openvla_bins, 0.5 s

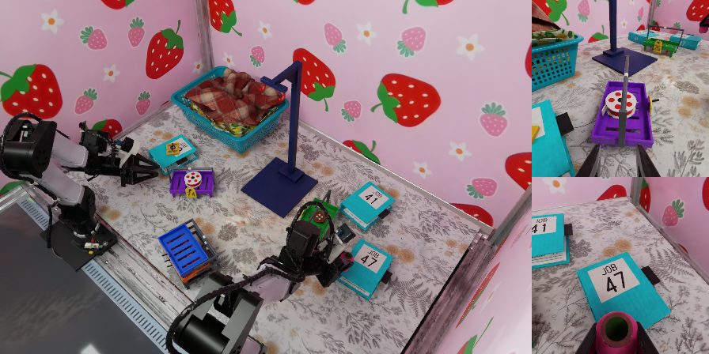R 194 203 1030, 79 5 61, 43 65 -62, 29. L -336 -20 1259, 98 9 19, 6 75 -66, 30. Camera 1025, -1 -65 -76

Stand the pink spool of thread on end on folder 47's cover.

138 132 132 135 137 122 66 128 128 128 128 128 128 80
